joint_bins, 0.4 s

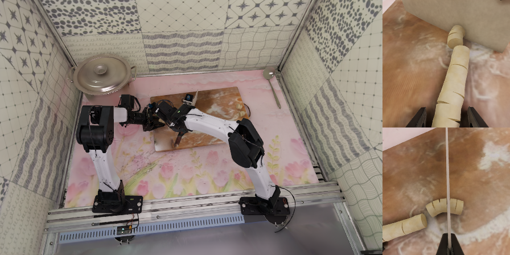R joints 55 124 105 -55 38 67, 355 27 106, 62 -18 -77, -29 -96 -2, 3. L joints -1 116 61 -11 57 62, 389 154 35, 21 -85 -48, -97 -24 1, 44. Camera -185 20 944, 51 -1 -86, 1 -100 2

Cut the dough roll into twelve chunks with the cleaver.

124 110 99 156 119 99 0 113 140 159 90 125 151 128
